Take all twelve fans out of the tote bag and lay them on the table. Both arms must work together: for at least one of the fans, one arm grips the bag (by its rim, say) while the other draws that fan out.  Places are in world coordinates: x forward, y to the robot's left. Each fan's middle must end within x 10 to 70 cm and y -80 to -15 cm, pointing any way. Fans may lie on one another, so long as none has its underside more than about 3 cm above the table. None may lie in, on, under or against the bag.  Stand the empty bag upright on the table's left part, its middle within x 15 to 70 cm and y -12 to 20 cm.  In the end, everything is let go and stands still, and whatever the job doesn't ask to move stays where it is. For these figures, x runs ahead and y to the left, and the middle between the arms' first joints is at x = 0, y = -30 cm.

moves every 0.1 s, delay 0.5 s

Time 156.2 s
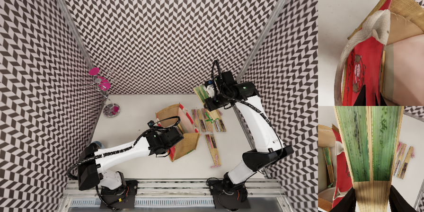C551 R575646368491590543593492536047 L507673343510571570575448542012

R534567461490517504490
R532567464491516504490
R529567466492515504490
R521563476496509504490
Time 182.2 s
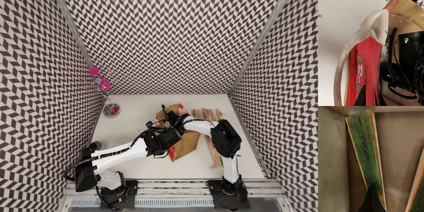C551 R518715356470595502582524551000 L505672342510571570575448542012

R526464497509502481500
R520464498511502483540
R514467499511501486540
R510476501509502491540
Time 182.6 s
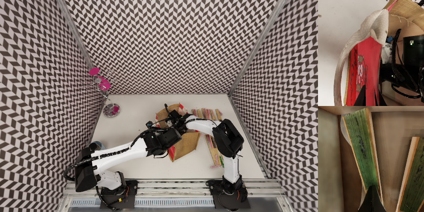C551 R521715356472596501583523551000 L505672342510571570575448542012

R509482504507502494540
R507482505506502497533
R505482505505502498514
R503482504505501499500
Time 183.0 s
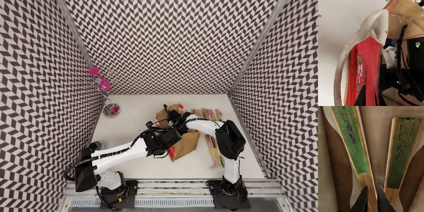C551 R526710354488599506585507552038 L505672342510571570575448542012

R502482504505501500500
R500483504504501500500
R499488503503501501500
R499495502
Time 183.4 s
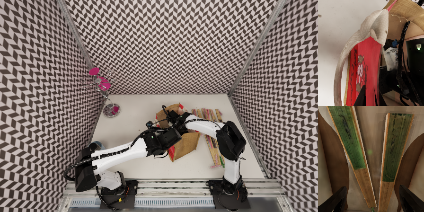C551 R528710354493599508586502551079 L505672342510571570575448542012

hold
R501503499
R501503499
R501503499
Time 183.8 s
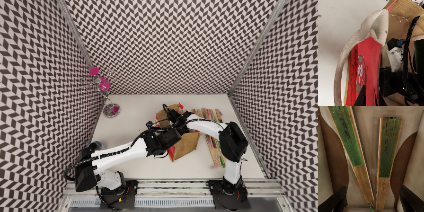C551 R529705356493599512586500550079 L505672342510571570575448542012

R501503499
R500502499
R500502499
R500502499
R501502499
R501502499
R502511497499496500508
R503519496499493500508
R502529497500493500505
R499532500501493501500
R496529504502495502500
R495526505501496502500
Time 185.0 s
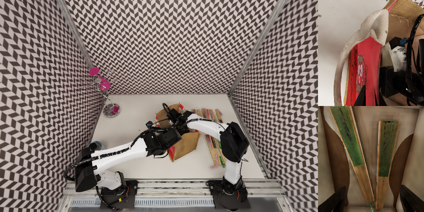C551 R529706355493599512587500550083 L505672342510571570575448542012

R495519506501497502500
R496512505
R497508504
R498507502
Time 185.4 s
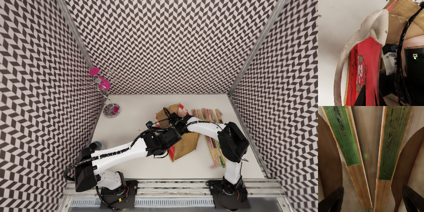C551 R531714353494599511584499555087 L505672342510571570575448542012

R499507501
R499507501
R500507500499499499460
R500506500499499499460
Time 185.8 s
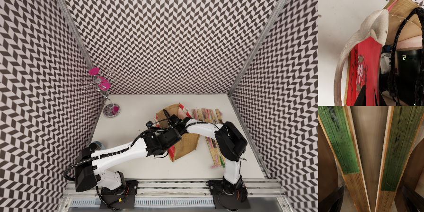C551 R530717354492599512583499556087 L505672342510571570575448542012

R501503500499500499460
R501504500499500499460
R501504499499500499460
R501504499499500499460
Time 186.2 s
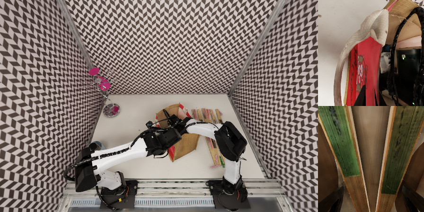C551 R529718354491599512582500557069 L505672342510571570575448542012

R501504499499500499460
R501504499
R501499499
R501493499
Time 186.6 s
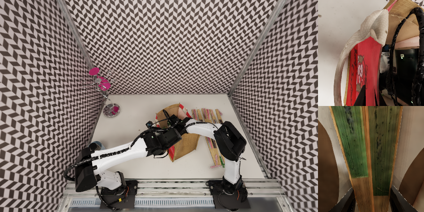C551 R529718354491599512582500557049 L505672342510571570575448542012

R501477499
R501461499
R501454500
R501451500
R501460499
R500466499502500502490
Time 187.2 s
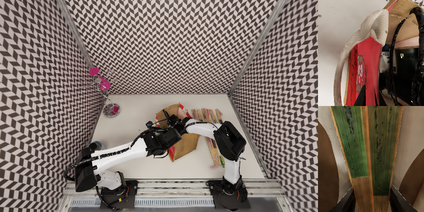C551 R529718354492599511582500557049 L505672342510571570575448542012

R500472499503501503490
R500473500503501503490
R500474500503501504490
R500474500503501504490
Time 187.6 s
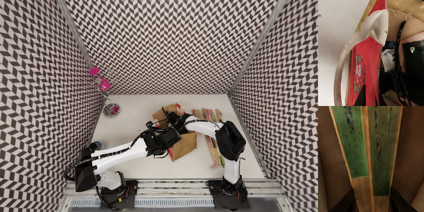C551 R529711354495600509582499557049 L505672342510571570575448542012

R499476500503500504490
R499481501503500503490
R498489501
R498497501
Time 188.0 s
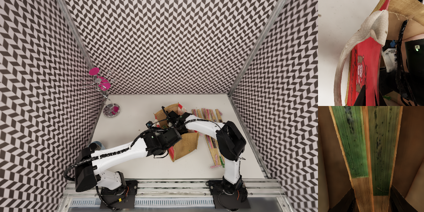C551 R530710354495600508582499558049 L505673342511571569575448541012

R498500501
R498500502
R498500502
R498500501
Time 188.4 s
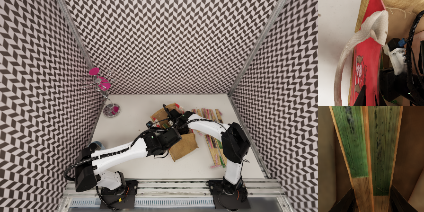C551 R530704354493599511582499558049 L505673342511571569575449541012

R498500501
R498500501
R498500502
R498500502
R498500501
R498500501
R497494502501502502490
R497488502501503503490
R492467503505507508490
R488447505509512514490
R484424509514512521490
R479409514519513526490
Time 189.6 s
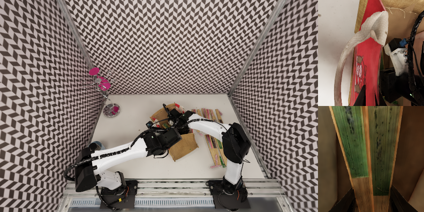C551 R530704354493599511582499558049 L505673342511571569575449541012

R476403520520511527490 L500502500498498497490
R473398526520509527490 L499506498496497497490
R473389530518508526490 L498511497495497498490
R472376531517508528490 L498520495493498500490
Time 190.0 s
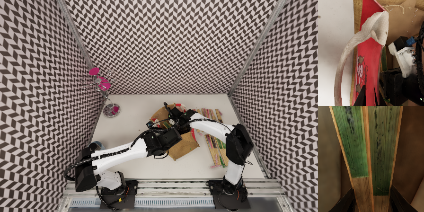C551 R530695354489598515584501555049 L505672342510570570577450539012

R471375527515507528490 L497531493489498502490
R471382522513506528490 L496545490485500506490
R497421516508504518460 L499547484484505510490
R533490508496503496491 L502515489493506504490
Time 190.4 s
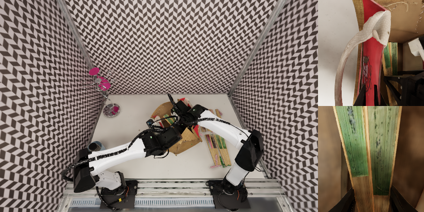C551 R531677356485595526585499553049 L506664343514563576574442534012

R561542512488504480500 L505487494500506497490
R576545516492503477500 L505487496501505498490
R584531516498501479500 L499490500501506500490
R588516514503500482500 L492493505501507502490
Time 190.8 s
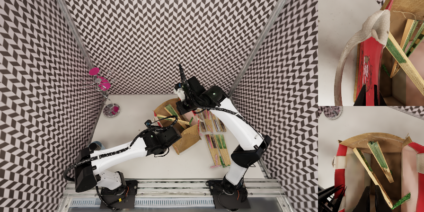C551 R525628364456575550584515552001 L504676343505571570574450545011

R580514510504499484500 L474494512500509504490
R573522509502499485500 L459497518500510506490
R563543497495502488500 L448498524500511507490
R558557487491505491500 L444499526501513509490
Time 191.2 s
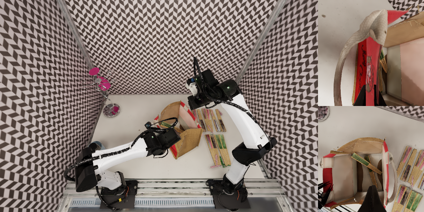C551 R548638369474586545591505542000 L504674342508571569574449544011

R554568475487508495500 L445499526501515511490
R552569471487510498500 L447500526501516511490
R551570469487511500500 L449500526501517511490
R550571469486511501500 L448501525501518512490
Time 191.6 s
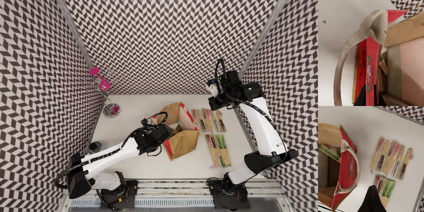C551 R575642368488587548593493536000 L493672345514574566579452537011

R550572468486511501500 L449501524501518512490
R550573466485511501500 L451499523502518511490
R547573467487509501500 L450497524502517511490
R543572469488507501500 L447496526502517512490
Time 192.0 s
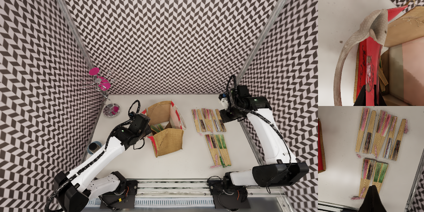C551 R594663356497594534597495522000 L474671353516577562586458529011

R532567478492502500500 L444496527502517513490
R524564485495498500500 L442496527501517513490
R515558492497496500500 L453498522502514515490
R511553495498495500500 L464499518502512517490
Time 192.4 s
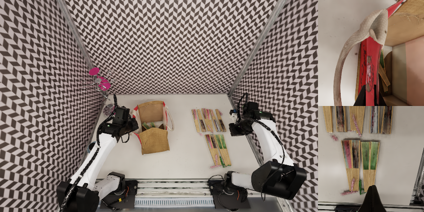C551 R612685343500598519600499503000 L458671359520579558592464516011

R507543498499496500500 L479500511502507517490
R503536499498496500500 L486499509502503515490
R500529498498496501500 L487500507502499512490
R498525496497497501500 L486500507502497510490
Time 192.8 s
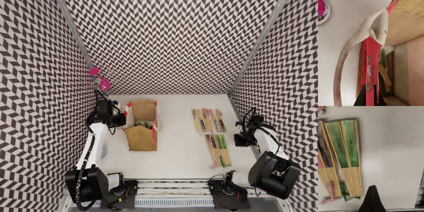C551 R621703336501599513600500497000 L442670367524581554596471502011

R497520493496497502500 L485500507502496508490
R495517492495498503500 L485500507502495508490
R495516491495498503500 L485500507502495507490
R494515489494498503500 L485500507502495507490
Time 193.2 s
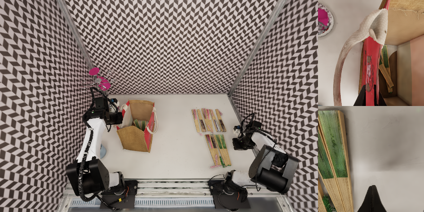C551 R624711337502599515600498499000 L441670368522582552598479492011

R494515489494498503500 L485499507502495507490
R493516488494498503500 L487499507502495506490
R494513489495498503500 L489499506501496505490
R496508493497499502500 L491499505501497504490
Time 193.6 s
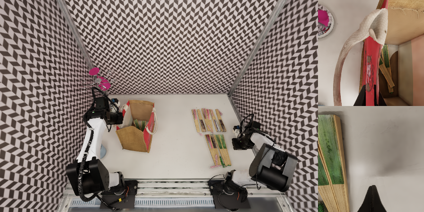C551 R624713338503598517600497499000 L441670368521583552598481491011

R499502498 L495500504501498502490
L497499502
hold
hold
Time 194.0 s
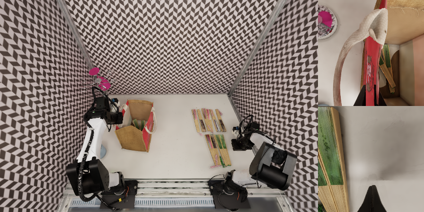C551 R623716336501599513600499501000 L439670368517583553599485493011

hold
hold
R500496499 L505500499500499498490
R500492500 L509501498500498497490
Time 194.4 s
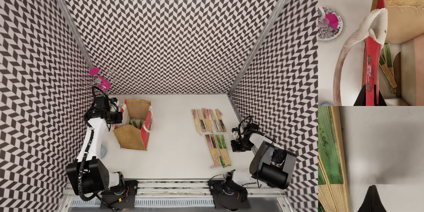C551 R623716336501599513600499501000 L437670369513583554599488494011

R500482500 L519502494500496495490
R500472501 L527503490500494494490
R499459505 L539505485500492491490
R496451507503499499500 L546505482500491488490
R486449511503498500540 L548506480499489487490
R477451514504497501540 L549504480500488487490
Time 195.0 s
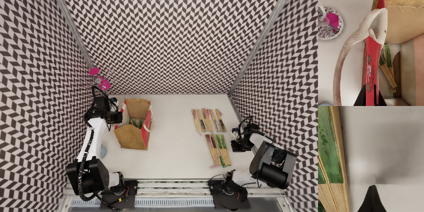C551 R622716335499599511600500501000 L438670369513583554599487497011

R468453519505496502529 L552502480500488485490
R464454521506497502505 L553502480500488485490
R464455523507498501500 L551502481501487485490
R466456524508499501500 L549502481501487486490
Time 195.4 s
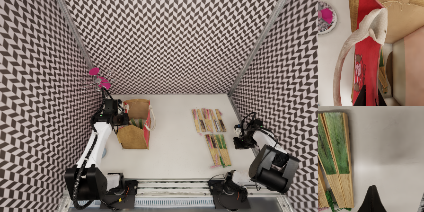C551 R623704338501599515600498502015 L449672366511582556598483506011

R467455525509500501500 L548502481501487486490
R467454526509500501500 L548502482501487486490
R466454528509499501500 L548502482501486486490
R467456528508499501500 L547504483501486487490
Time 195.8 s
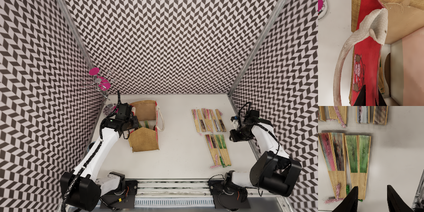C551 R612691346499598520599499511043 L464672360510580559596476516011

R468458528508500501500 L546503484502486487490
R468458528508500501500 L545500485502487487490
R470458527509500500500 L547497485503487486490
R472459527509500500500 L549497485503487486490
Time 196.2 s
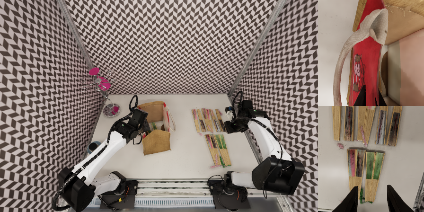C551 R601677355496595530599499516043 L479672355511578562591468525011

R472460526508500499500 L547498483502487487490
R471459527508499499500 L544498483502487488490
R467465519507498499500 L531499484501490491490
R465471511505498500500 L519500484501493493490
